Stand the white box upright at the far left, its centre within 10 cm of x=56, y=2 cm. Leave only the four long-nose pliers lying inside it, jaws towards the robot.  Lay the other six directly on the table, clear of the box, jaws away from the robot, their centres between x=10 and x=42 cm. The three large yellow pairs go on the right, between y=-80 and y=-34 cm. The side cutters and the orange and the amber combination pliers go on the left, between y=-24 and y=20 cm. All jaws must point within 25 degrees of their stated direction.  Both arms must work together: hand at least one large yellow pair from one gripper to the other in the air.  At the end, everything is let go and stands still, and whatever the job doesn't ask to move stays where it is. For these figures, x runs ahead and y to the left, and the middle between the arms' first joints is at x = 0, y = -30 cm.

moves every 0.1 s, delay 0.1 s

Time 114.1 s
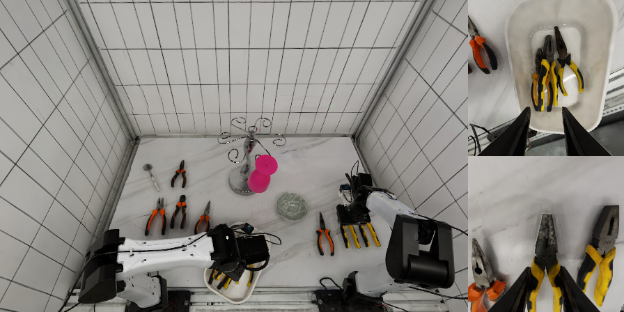C549 R602713353507599516600493501040 L492692308500598521585511448044

R497506502 L498496502502498502500
R498504501 L498497502501498502500
L498499502
L498500501
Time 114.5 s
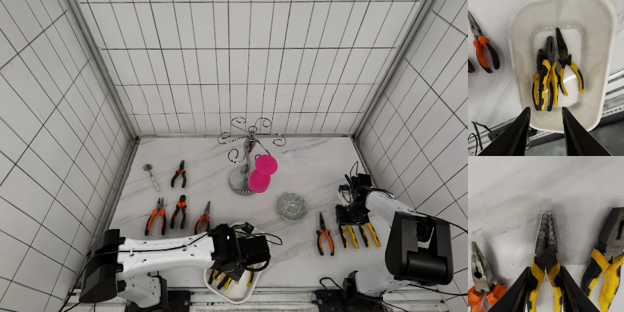C549 R601714353504599515600495502040 L492691308499598522586512450044

hold
hold
hold
hold
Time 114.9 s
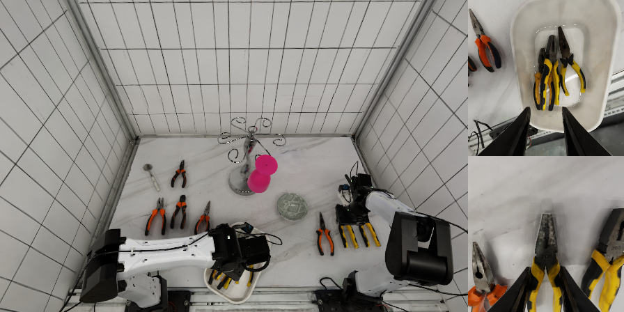C549 R601714354504599516600496502040 L492691309497598522586513450044

R500500500500500499514 L501513507495502503484
R500500500500500499514 L501526515490504507484
R500500499500500499513 L501527514489505507491
L503530509491506503500
